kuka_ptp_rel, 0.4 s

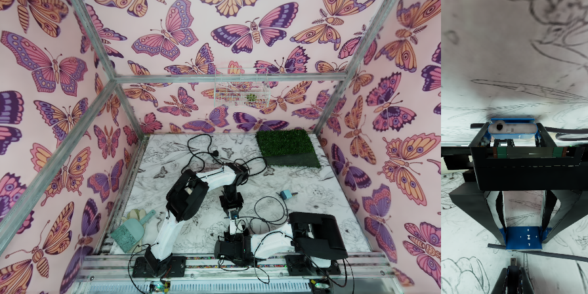R joints 86 107 45 -8 53 66, 158 7 19, 81 14 -57, 17 -99 -1, 9. L joints -46 127 92 -69 20 -54, 209 4 16, -40 -9 -91, 18 -98 2, 40. Camera -121 60 871, 66 0 -75, -1 -100 0

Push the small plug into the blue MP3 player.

R: PTP_REL {A1 -0.99, A2 0.10, A3 0.03, A4 1.22, A5 -0.30, A6 -1.49}
R: GRIP(0.0)
L: GRIP(0.0)
